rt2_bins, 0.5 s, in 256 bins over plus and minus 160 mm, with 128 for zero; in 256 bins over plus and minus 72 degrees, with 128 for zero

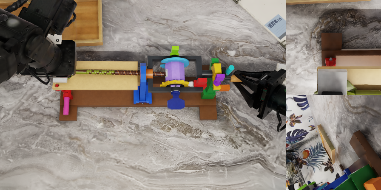R 335 -238 80, 61 71 -35, -49 -1 -87, 16. L 331 154 137, 28 -4 -96, 0 -100 4, 21. Camera -4 -6 834, 36 -2 -93, 1 -100 3

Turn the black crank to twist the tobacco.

0 126 128 129 128 128 128 217 128 128 128 128 128 128 255
